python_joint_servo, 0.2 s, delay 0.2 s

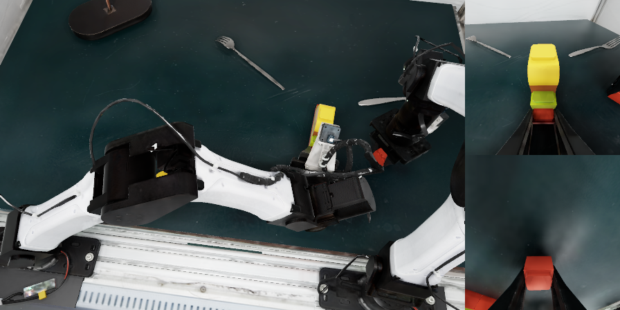R joints -6 99 57 -49 0 48, 278 -333 16, -1 0 -100, -81 -59 1, 31. L joints -77 140 98 -11 -57 -48, 259 -190 25, 89 -12 -44, -14 -99 -2, 31. Camera -106 -56 700, 45 5 -89, 12 -99 1
right.servo_j([-0.107, 1.721, 0.992, -0.860, 0.002, 0.839])
right.gripper.move(0.031)
left.servo_j([-1.346, 2.450, 1.704, -0.193, -1.002, -0.837])
left.gripper.move(0.031)

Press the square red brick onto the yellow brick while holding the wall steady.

right.servo_j([-0.108, 1.686, 1.039, -0.946, 0.002, 0.838])
right.gripper.move(0.000)
left.servo_j([-1.344, 2.451, 1.703, -0.200, -0.997, -0.837])
left.gripper.move(0.000)
